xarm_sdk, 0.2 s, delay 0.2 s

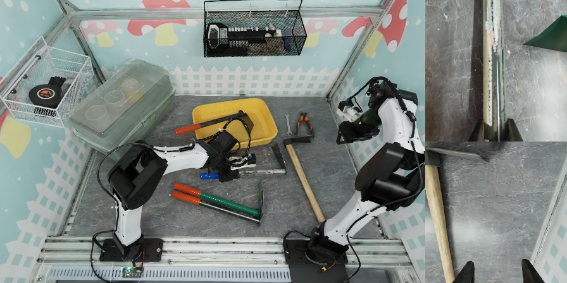R 345 -440 173, 16 3 -99, 19 -98 0, 41. L 270 -54 39, 7 -53 -84, -99 -11 -1, 20. Camera -123 35 829, 57 0 -82, 1 -100 0
right.set_servo_cartesian([344.7, -440.1, 173.2, -179.9, -9.4, 10.8])
right.set_gripper_position(368)
left.set_servo_cartesian([269.9, -53.9, 39.3, -179.4, -32.4, -83.8])
left.set_gripper_position(178)

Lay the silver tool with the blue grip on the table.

right.set_servo_cartesian([344.7, -440.1, 173.2, -179.8, -9.4, 10.8])
left.set_servo_cartesian([279.6, -71.4, 59.0, -175.1, -37.6, -87.0])
left.set_gripper_position(0)
